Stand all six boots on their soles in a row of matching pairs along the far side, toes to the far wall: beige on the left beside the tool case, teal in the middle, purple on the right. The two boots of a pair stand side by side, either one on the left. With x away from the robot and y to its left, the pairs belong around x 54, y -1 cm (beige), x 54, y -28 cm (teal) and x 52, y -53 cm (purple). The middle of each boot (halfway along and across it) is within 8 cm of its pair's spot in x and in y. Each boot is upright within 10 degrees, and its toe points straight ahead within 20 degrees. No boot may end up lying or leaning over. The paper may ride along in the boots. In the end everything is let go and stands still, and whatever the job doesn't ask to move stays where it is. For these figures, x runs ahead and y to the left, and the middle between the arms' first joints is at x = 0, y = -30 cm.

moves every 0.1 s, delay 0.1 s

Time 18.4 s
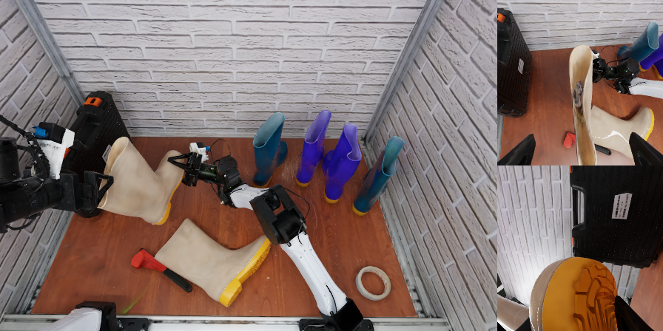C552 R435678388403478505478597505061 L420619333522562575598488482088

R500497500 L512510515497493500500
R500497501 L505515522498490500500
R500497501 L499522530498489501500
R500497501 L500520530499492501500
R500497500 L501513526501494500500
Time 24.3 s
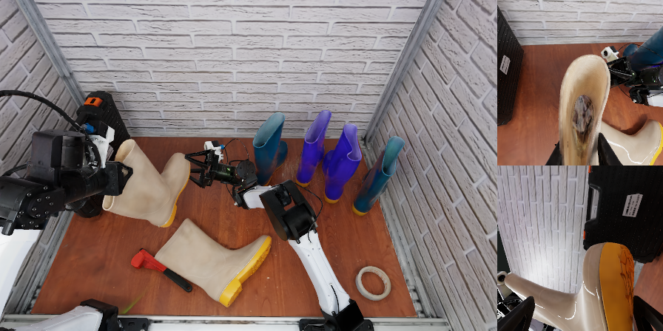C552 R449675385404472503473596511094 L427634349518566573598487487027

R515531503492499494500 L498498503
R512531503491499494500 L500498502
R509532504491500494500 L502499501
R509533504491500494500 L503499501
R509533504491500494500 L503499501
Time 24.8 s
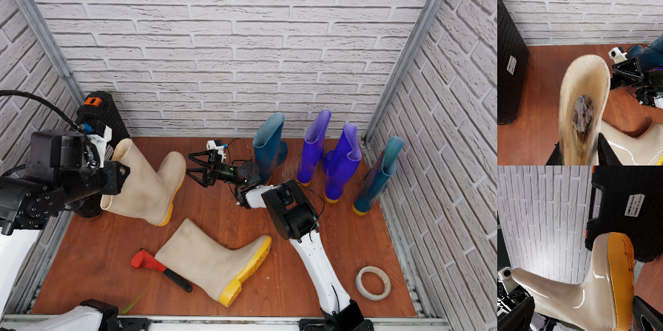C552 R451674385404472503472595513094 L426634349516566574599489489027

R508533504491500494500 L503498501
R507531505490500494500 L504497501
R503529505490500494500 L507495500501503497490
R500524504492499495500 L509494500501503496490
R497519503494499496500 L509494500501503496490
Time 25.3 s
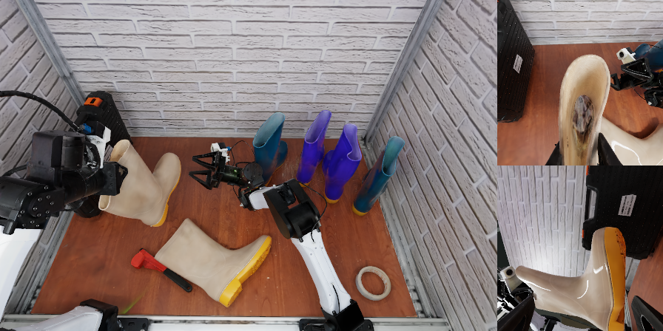C552 R454677385404474504474596510094 L424635349512567573599492491027

R497515502495499497500 L508494501501503496490
R498513502496500498500 L506494501502502497490
R499511502 L504494501502501498490
R499510501 L502493501
R499509501 L501493501
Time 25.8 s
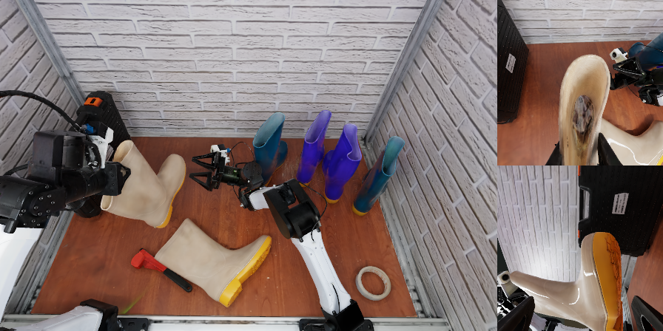C552 R454679386403476504477597506094 L426635349516567572599489489027

R499508501 L500494501
R499506501 L500496501
R500502500 L500498501
hold
R500498500
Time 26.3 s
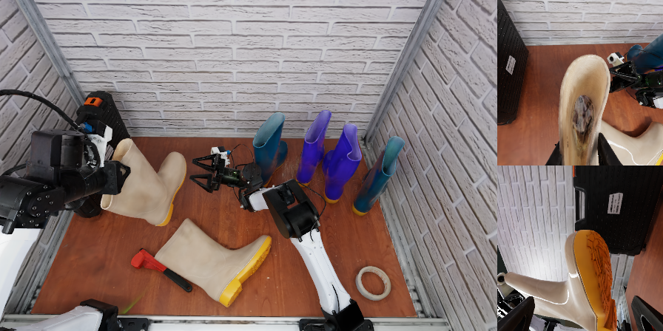C552 R454682386403477504477597504094 L426634349516566573599488489027

R500498500
R500498500
R500498500
R500498500
R500498500
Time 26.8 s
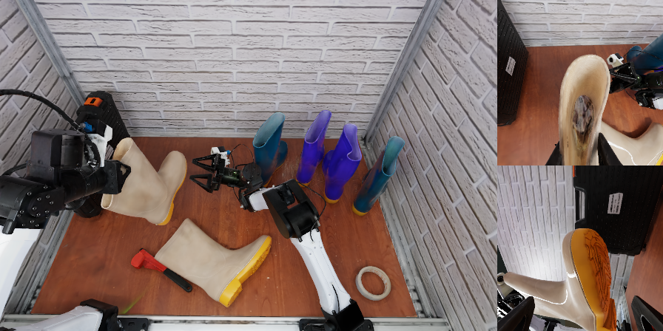C552 R454682386403477504477597504094 L426633350516566574599488489027

R500498500
R500498500
hold
R502500496499502496500 L491504512497499501490
R505501492498504492500 L483507524495498502490
R507501489497506490500 L479510531493498503490
R507488489500506490500 L477514534492498504490
R507478490502507491500 L478515532491500504490
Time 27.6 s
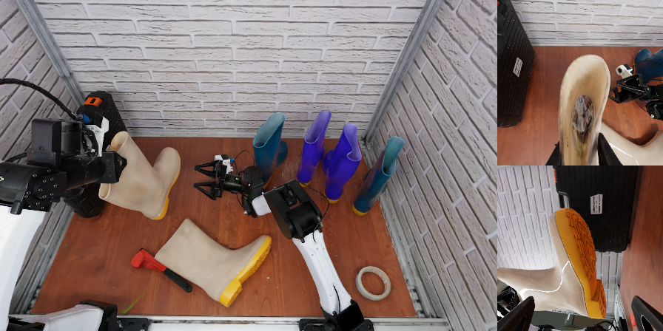C552 R456689383401488511487599496094 L420635359510569572599490496027

R508480490502507490500 L480514532491501503490
R506486492501505491500 L486511522492502502490
R505492490500505490500 L485513520491502503490
R505496488499505489500 L483516520489502502490
R506498484498505488500 L479518525488501503490
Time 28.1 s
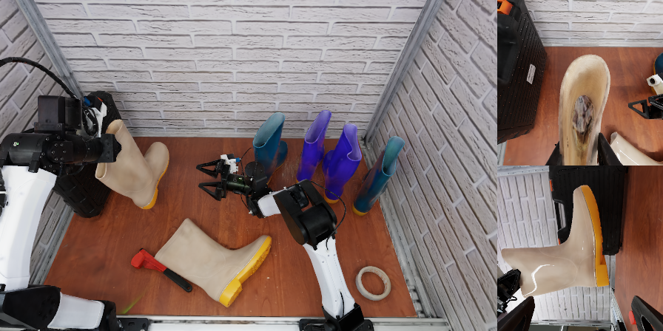C552 R460687381402500519499600494094 L412637372505573568600494499027

R504492487500504491500 L482519518488501502490
R505490487500504491500 L482522516487501502490
R507493487499504490500 L481523515486501502490
R509495484498505488500 L477523519485500502490
R507493486499503491500 L482523512486500502490
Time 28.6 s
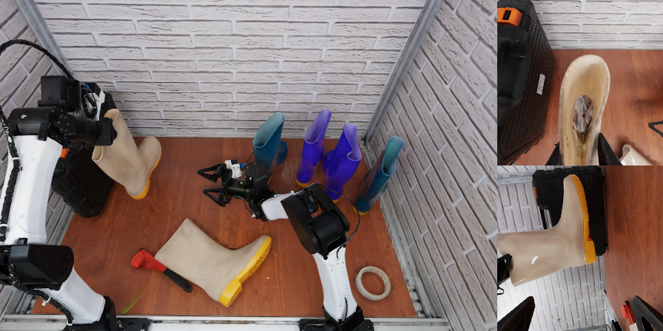C552 R462688378404512525510599489094 L405639385501576565600497502027

R509494484499504489500 L482526511487501501490
R511497481497505487500 L481528509487501500490
R511498481497504488500 L483525505488502500490
R513496479496505486500 L485529504489502499490
R515499478495506484500 L490533500489502499490
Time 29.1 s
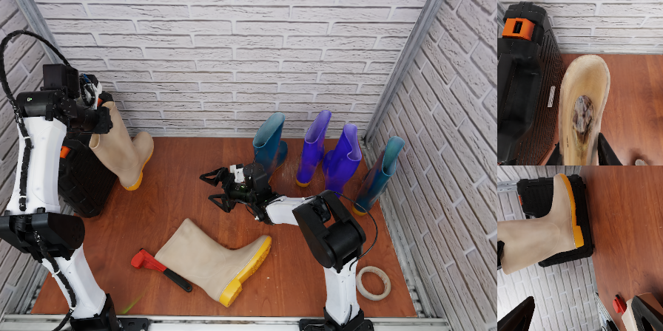C552 R465689373408526530522596483094 L397643396498579562600500504027

R519503474493507481500 L495536495490503498490
R521504472492507479500 L498540494491503498490
R523506472491507478500 L499536492491503498490
R525508471489508478500 L500519486493502498490
R527509471488508478500 L500500485497502498490
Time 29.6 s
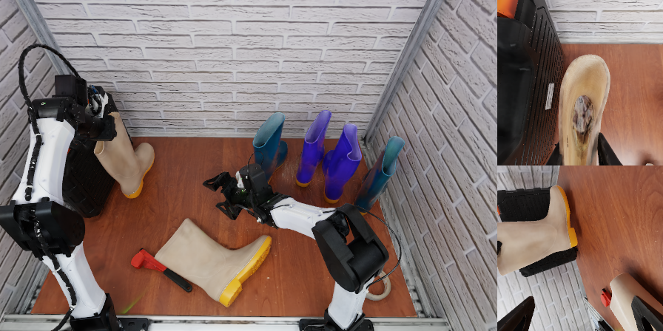C552 R472689365421550536541586470094 L395656399498583556600500503027

R527507471489507478500 L500497486498502498490
R527502472489507478500 L500498484497502498490
R526497473490507479500 L500499482496502498490
R527493473489507479500 L501501482495502499490
R530494472488508479500 L502504484495501499490
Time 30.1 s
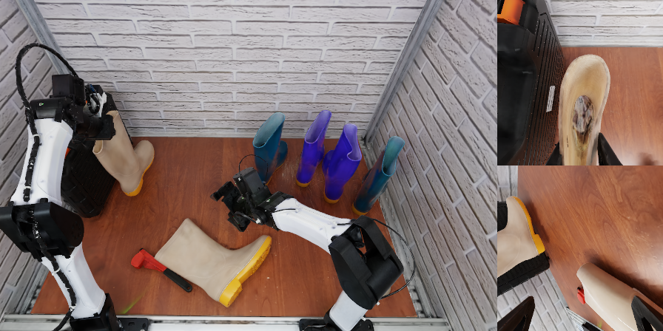C552 R479693357439572534557569456094 L395653399499581558600499503027

R532494471487508478500 L503508488494501499490
R534496469487508478500 L503510493495501499490
R535496467486508477500 L501508497496501499490
R536496465485508477500 L500506501
R536497464484508476500 L500504503
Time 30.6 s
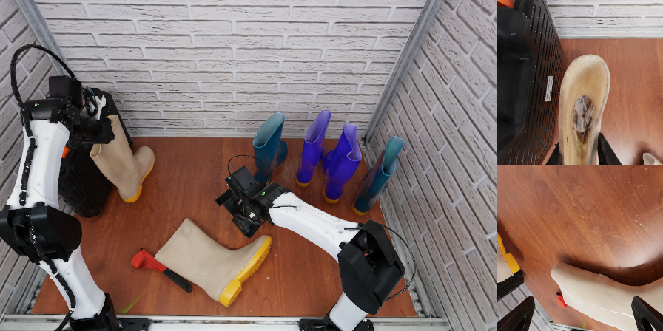C552 R487693349462588527568547443094 L395653395500584555600499501027

R537500464483508475500 L499503504
R539505463482508474500 L499503504
R539509463482507475500 L499503504
R533507468485506479500 L499503504
R529504471487505482500 L499502504
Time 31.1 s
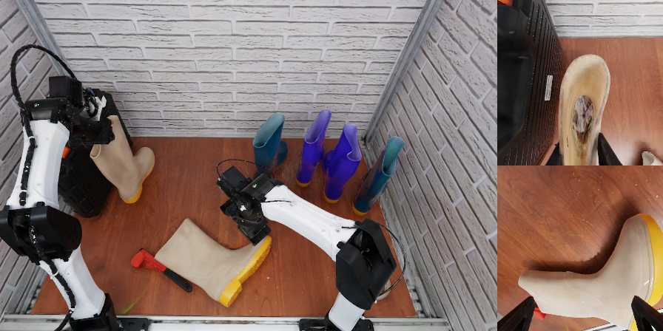C552 R496692340487598515571520432094 L395654395501584554600499501027

R525502475489504484500 L499502504
R524501477490504486500 L499501503
R520501481492503489500 L499499502
R517501484493502491500 L499496501
R514503486494502492500 L499495501
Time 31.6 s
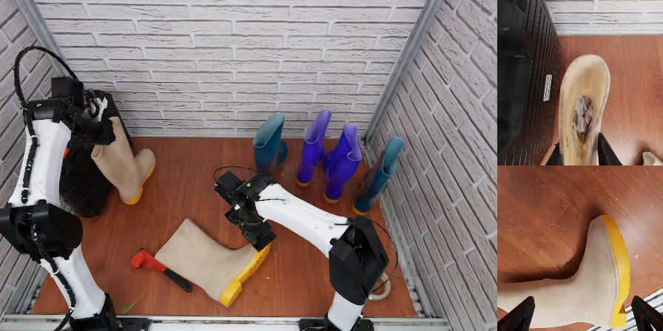C552 R502694335499600507570505428094 L395655395501585553600498501027

R513505486495501492500 L500496501
R513506486495501492500 L500497501
R514507486495501492500
R515507486494501493500
R515506486494501493500
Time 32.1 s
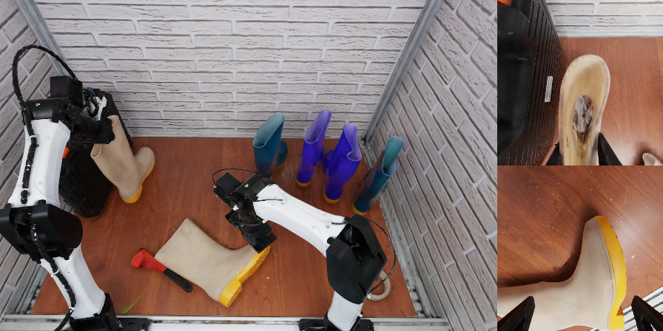C552 R502696334503600505569502428094 L395654396501584554600498501027

R513504487495501494500
R513503488495501494500
R513503488495501494500
R513503488495501494500
R512503489495500494500
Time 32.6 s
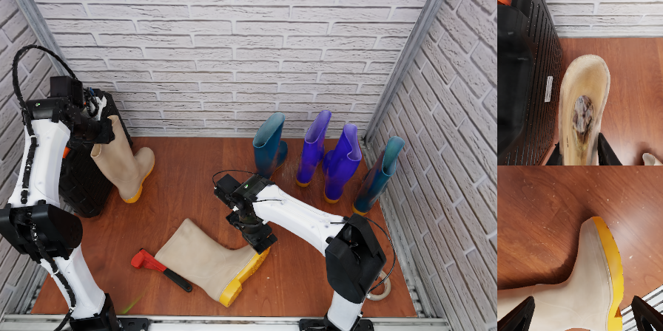C552 R504696333504600503569500427094 L395654396501584554600498501027

R509501491497500496500
R505500495498500497500
R502500497
hold
hold
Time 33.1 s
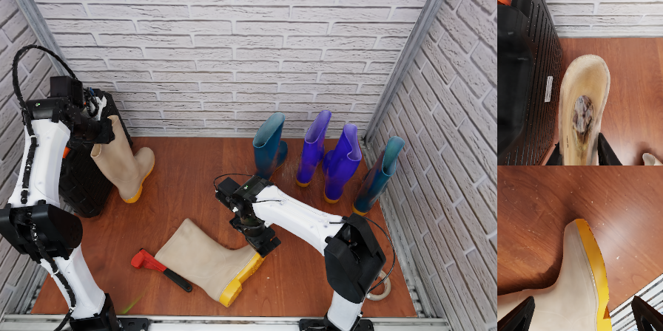C552 R506697331509600500568494427094 L395654396501584554600498501027

R498499501
R499499502
R499499501
R499499501
R499499501
R499499501
R499499501
R499499501
R499507501501499501500 L500505505
R498514501502499501500 L500511510
R499525501 L501515513
R500532501502498501500 L501520515
R500535503502498502500 L501523512
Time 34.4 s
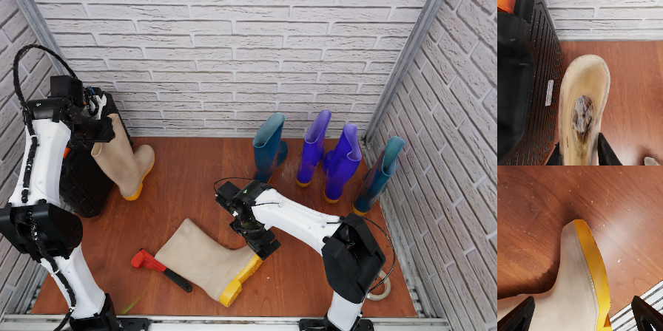C552 R507701330509600500568494427094 L395654398500583556600499501027

R499537505502499502500 L502525509496500500490
R497535506502499502500 L502524504496500500490
R497534507502499502500 L502523502496500500490
R498527506502498502500 L502522501496500500490
R499522506502498502500 L503518500497500500490
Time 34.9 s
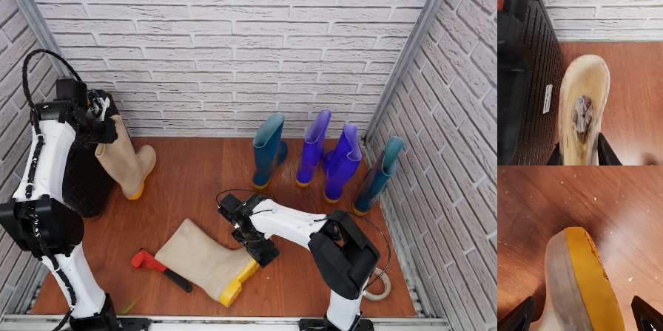C552 R507716330510600501569494427094 L394660400500583555600499501027

R498513505502498502500 L503513500
R499508504 L502512500
R500505503 L502509498498500500540
R502504501 L502508498498500500540
R503504501 L504508497498500500539
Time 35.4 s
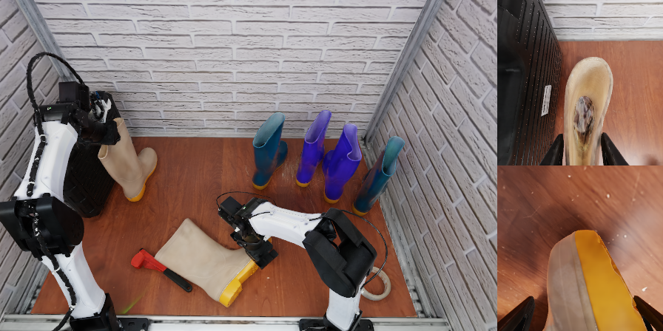C552 R506718331508600503569497428094 L394661402500582557600499501049

R503504500 L504514489493500500510
R503503500 L503518486491499500500
R502502501 L502519486490499499500
R502502501 L502518487491499499500
L501514490493499500500
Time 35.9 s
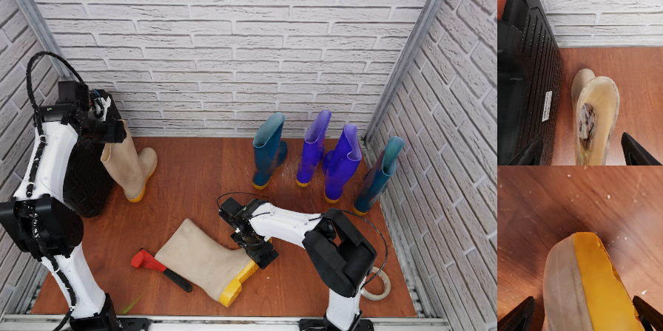C552 R506719331508600503570496429094 L394660403500581558600499501073

R501501500500501500460 L501510493495499500500
R500500500500501500460 L500504497
R500500500500500500460
R501500499499500500460
R501500499499500500460 L499499502
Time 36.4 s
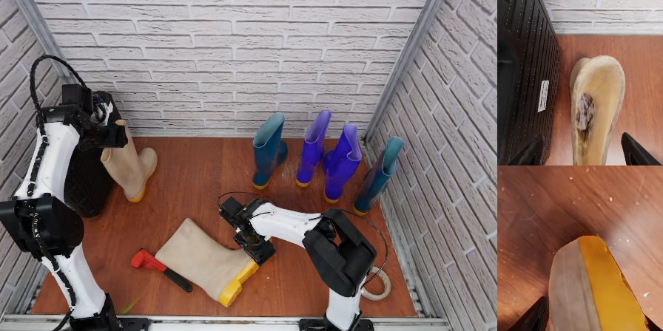C552 R506719332507600503570497429071 L395663400500585553600499502073

R501500499499500500460 L499498502
R501498498502500503490 L500498502
R502496498504500506490 L500498502
R503493497508500512490 L500498502
R503491497512500516490 L500498502
R503489496512500518490 L500486494
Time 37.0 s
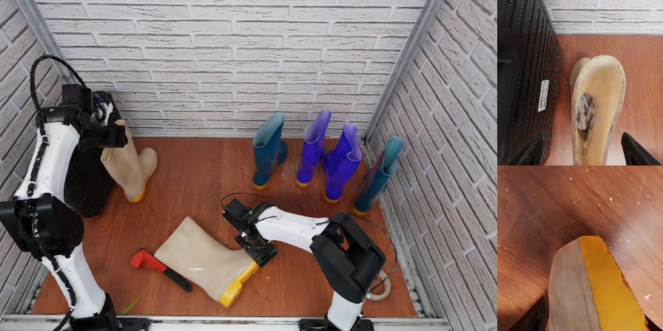C552 R507718331498599510569509429071 L395663400500585553600499502073

R503488497512500517490 L500474485
R499488498510499515490 L500470481
R496486499512498518490 L504466473500502499514
R495484500514498520490 L508464467500503499514
R493484501511498517490 L507473473499503499508
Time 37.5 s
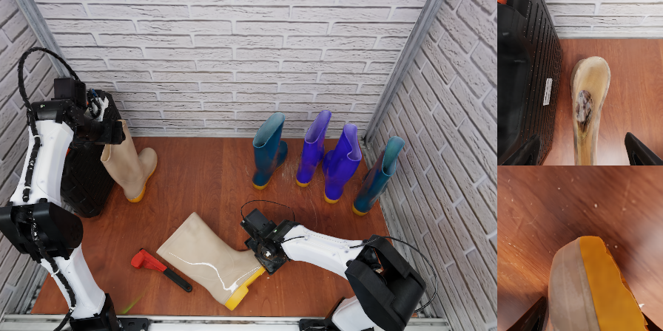C552 R511717329484596523566527430071 L395655396500584555600499502083

R492483502512497517490 L516479471499506497500
R489483503513497519490 L524484469498509495500
R488482504513497519490 L524490472497509495500
R488482504513497519490 L531492470497512493500
R487481505513496519490 L536496469496513492500
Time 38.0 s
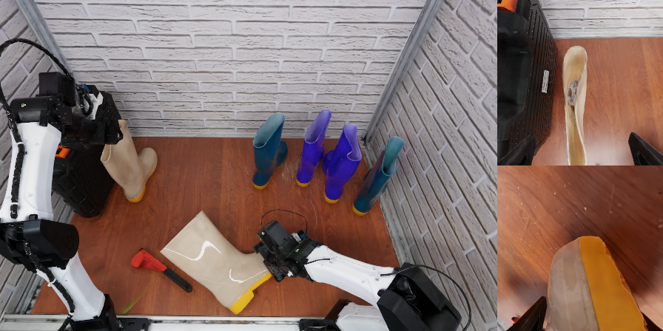C552 R514716327471590533560544433071 L400645387504582556600496498087

R488481504514496520490 L540498467496515491500
R487481505512496517490 L531500474496512493500
R485473512510496516490 L531498474497512493500
R484465519509495515490 L533498473497512493500
R483457525509494517490 L539498468496514492500
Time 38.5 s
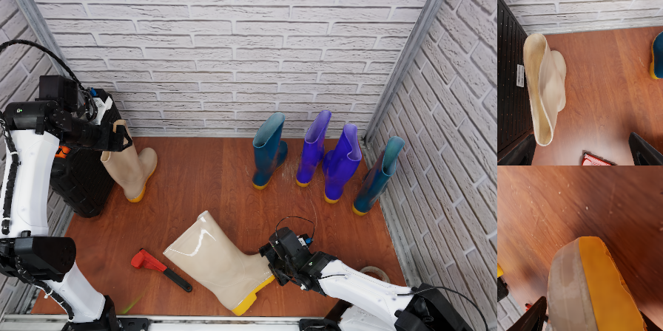C552 R515716326461583539555555437071 L411642378517582554598489486087

R481457523510494516490 L532498474497512493500
R476453528512493518490 L531497474497512493500
R470449533515492521490 L533498472497513492500
R467446538516492524490 L538499468496514491500
R466447536516493523490 L531499474497512493500
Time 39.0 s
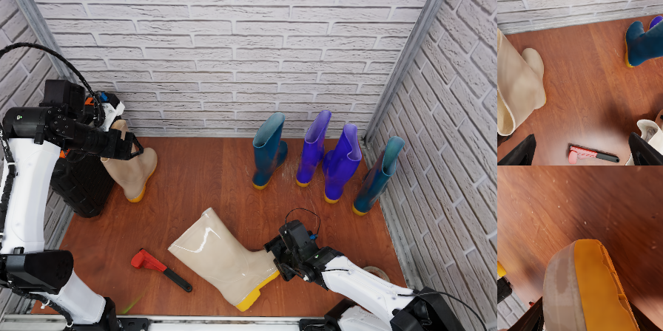C552 R518715329457583536553555436070 L423639370530581550595481473087

R463445542518492525490 L530497473497512493500
R464445539519492524490 L520500482497508495500
R465445536519493522490 L514504487497506496500
R464443540520492524490 L520502482496508495500
R466444537519493522490 L517503484497507495500
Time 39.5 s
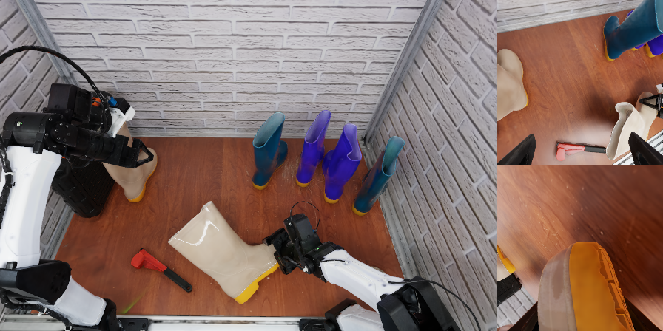C552 R517715333450579535550559437069 L431636363539579547590477464087

R465444544520492525490 L527499477497510493500
R467443539520493523490 L520499481497507494500
R467443536520493521490 L515500487497505495500
R469443531520493519490 L508503492497503497500
R470441536521492523490 L517501485497506495500
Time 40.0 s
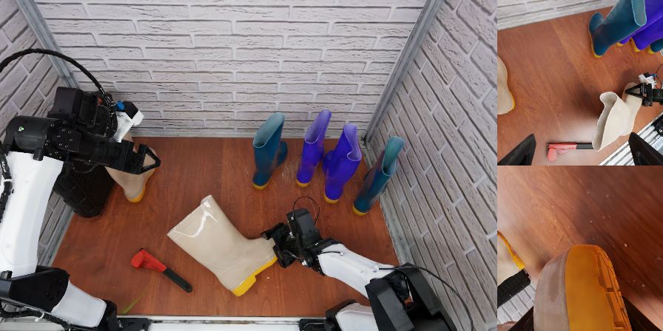C552 R515714338444575536546564438069 L437635358545578544587473458087

R470440541521491527490 L528498476496510493500
R471441539521492525490 L525498477497509494500
R471440533521492522490 L516499484497506495500
R470439527521491519490 L506503491496503496500
R472438532521490522490 L515503485496505495500
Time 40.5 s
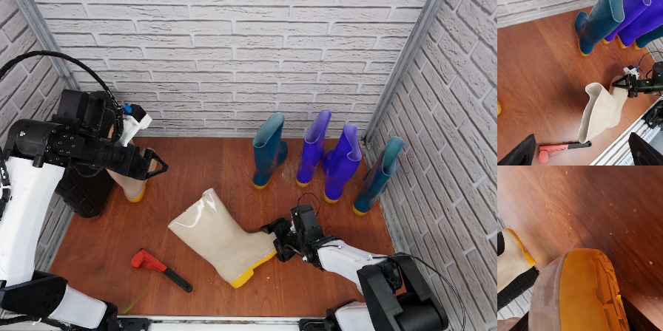C552 R514713343438569537541569440069 L444633354551576541582470451087

R473441531520491522490 L516503486496505495500
R474439535521490525490 L523500480496508494500
R473439530521490522490 L518498485497506495500
R473437530522489524490 L521497483497507494500
R474437526521489521490 L514499487497505495500
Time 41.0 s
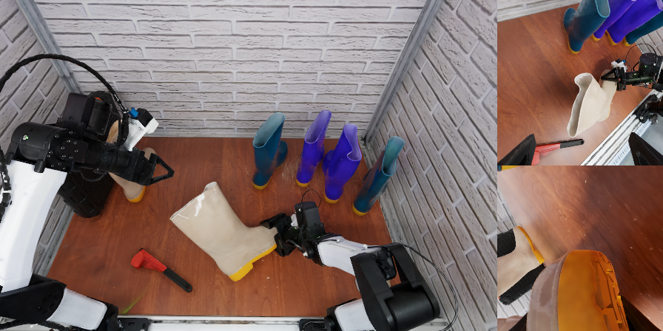C552 R513712347433563539536573442069 L449633349556575536579467448087

R475437527521489522490 L517498485498506495500
R476438527521489522490 L517498485498507495500
R476440524520489521490 L516500487498506495500
R477440523519489520490 L515500489498505495500
R478439521519489520490 L513500490498505496500
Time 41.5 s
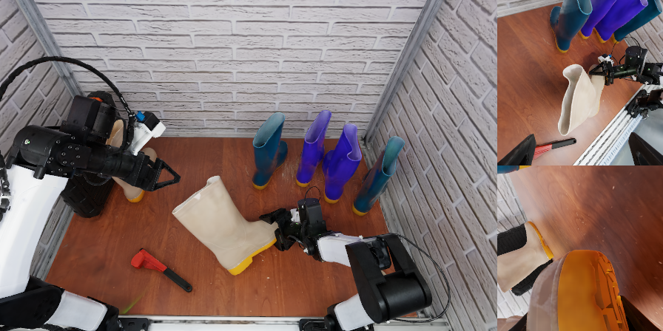C552 R512711351427556539531578446069 L454631345560573532574463444087

R478440521519489520490 L514498491498505496500
R480442520519490519490 L513498491499505496500
R480443518518490518490 L512498492499504495500
R481443517518490518490 L512497492499504495500
R481443517518490517490 L511498492499504496500
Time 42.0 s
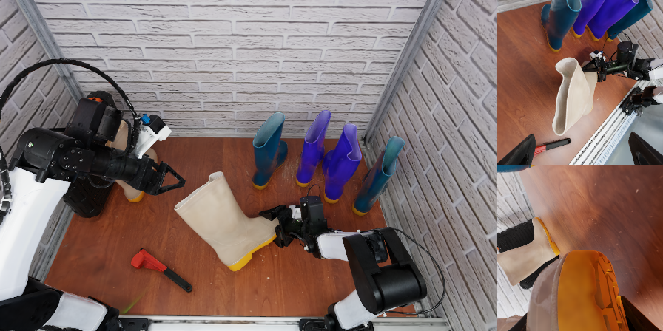C552 R511708354423550539526582449069 L457630342563572530571461441087

R482444516517490517490 L511499493499504496500
R482445515517490515490 L508500495499504497500
R482446513517491515490 L506500497499503497500
R482447512516491514490 L505501497499503497500
R483449512516491513490 L504501498499502498500
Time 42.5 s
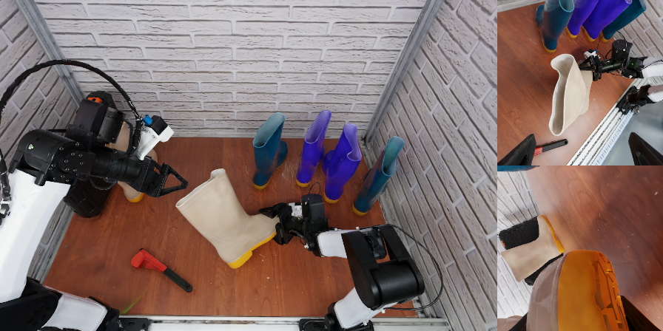C552 R511707355421547540524583451068 L459630341565571528570460440087

R483450511515491513490 L504501498499502498500
R484453510515492512490 L504501498499502498500
R487461506513493510490 L504501498499502498500
R491471501511494507490 L503501498
R494479500509495505490 L502500499
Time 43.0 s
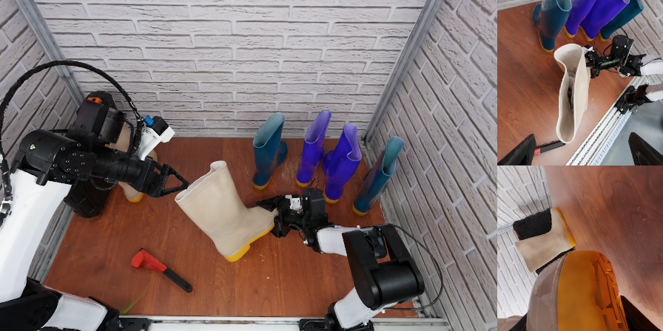C552 R508699358416537539519588457068 L460630340566570527568459440087

R496484501507497503490
R498489502505499502490
R500495502503501500490
R501499502
R501502501
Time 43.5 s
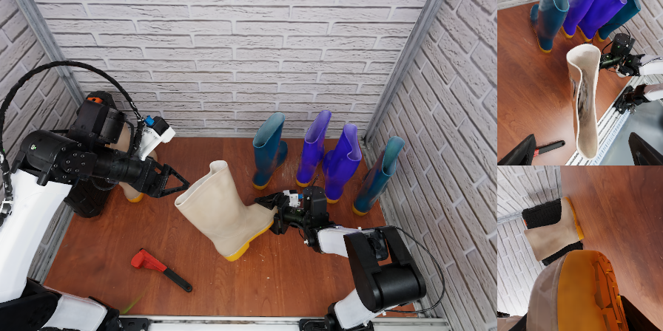C552 R507694358413531538517592464068 L460630340567569526568458439087

R502503501
R502504501
R502504502
R502504501
R501503501
R501503500
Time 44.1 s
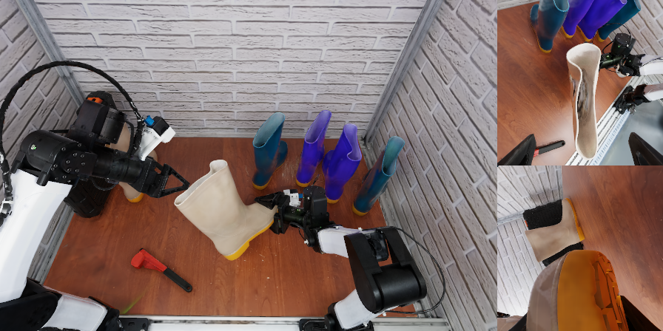C552 R507694359413531539517592465068 L460630340567569526568458439087

R501503499
R501502499
R500502499
R500502498
R500502499
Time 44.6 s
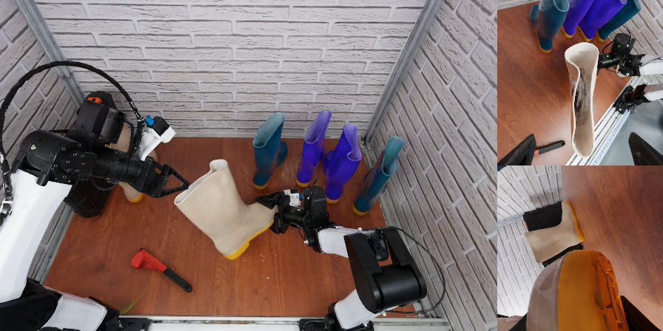C552 R507694359414531539517592464068 L460630340567569526568458439087

hold
hold
L507502501501501502500
L515503503502502504500
L521505506503502505500
L521506512503500505500
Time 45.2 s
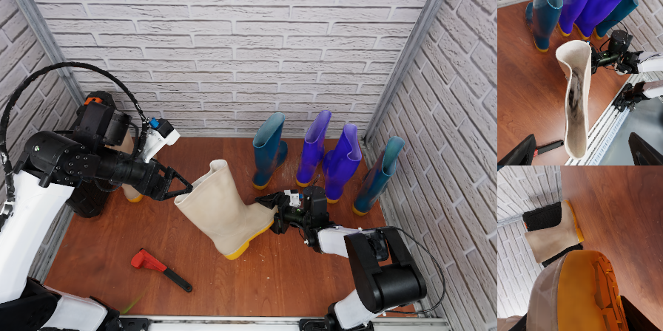C552 R507694359414531539517592464068 L463630338567570524566459437087

L519510517503498504500
L517513519503497502500
L519518520503496501500
L520524519501496501500
L518519518502497501500
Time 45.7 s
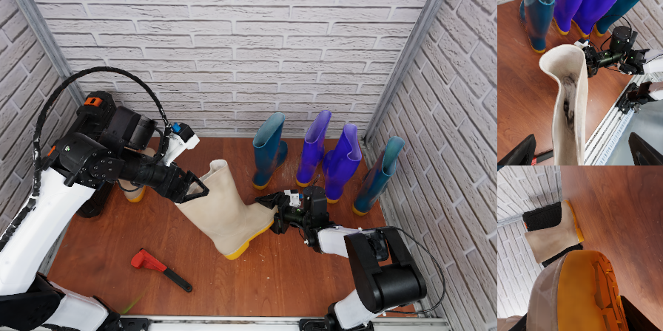C552 R507694359414531539517592464068 L471636340565573524566462435087

L516514518503497500500
L514511517503497500500
L513514516502497500500
L512513514
L510513514
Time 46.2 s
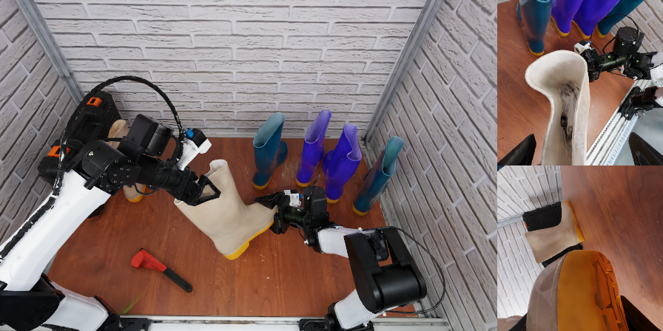C552 R507694359414531539517592464068 L477642343565572525567463435087

L508509512
L507509512
L507510511
L508513511
L508514511
